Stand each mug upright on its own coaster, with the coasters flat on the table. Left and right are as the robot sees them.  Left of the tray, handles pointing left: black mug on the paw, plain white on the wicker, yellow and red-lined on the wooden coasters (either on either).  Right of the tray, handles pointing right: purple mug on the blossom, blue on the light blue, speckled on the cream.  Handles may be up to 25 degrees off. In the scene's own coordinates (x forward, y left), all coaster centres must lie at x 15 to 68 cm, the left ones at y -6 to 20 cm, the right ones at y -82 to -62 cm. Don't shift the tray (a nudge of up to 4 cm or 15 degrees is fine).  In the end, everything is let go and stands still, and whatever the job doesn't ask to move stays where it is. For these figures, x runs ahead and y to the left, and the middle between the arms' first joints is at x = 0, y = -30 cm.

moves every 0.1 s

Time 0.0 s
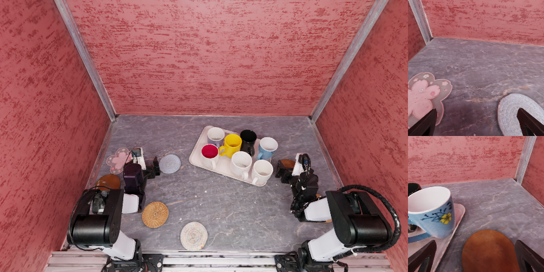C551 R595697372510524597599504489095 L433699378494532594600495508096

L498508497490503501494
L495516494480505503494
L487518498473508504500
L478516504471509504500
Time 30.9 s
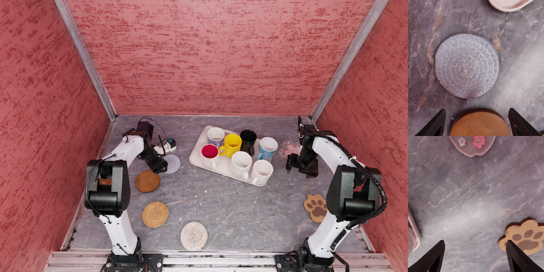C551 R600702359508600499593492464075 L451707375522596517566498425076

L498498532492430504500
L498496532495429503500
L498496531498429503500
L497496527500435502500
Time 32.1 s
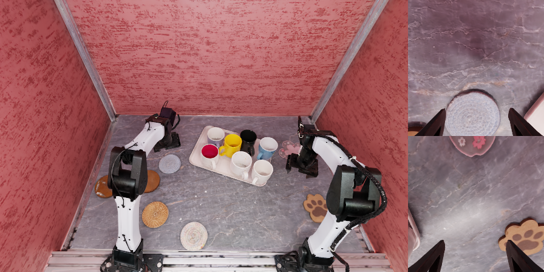C551 R600702359508600499593492464075 L456705397495596529597498525076

L494503492497499502500
L495503493497499502500
L496502494
L497502495
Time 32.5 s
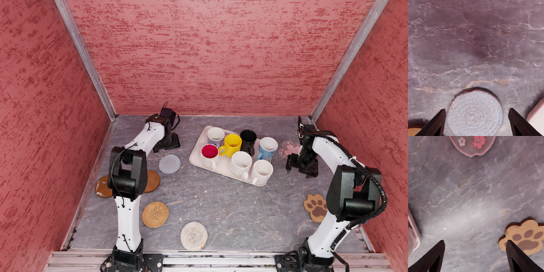C551 R600702359508600499593492464075 L455705396493596527597500525076

L498501497
L499501498
L499501498
hold
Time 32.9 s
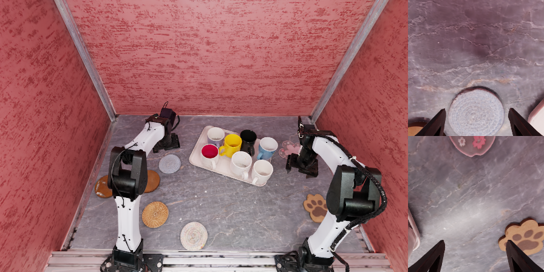C551 R600702359508600499593492464075 L455705396493596526597500526076

hold
hold
hold
hold
L498502516510498501500
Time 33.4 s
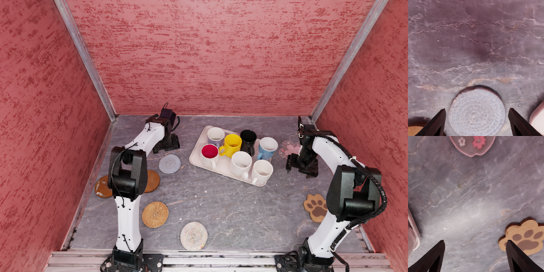C551 R600702359508600499593492464075 L455706395492596526597501526076

L495505531520495503500
L491512534524494504500
L490511536526493505500
L493507529522494503500
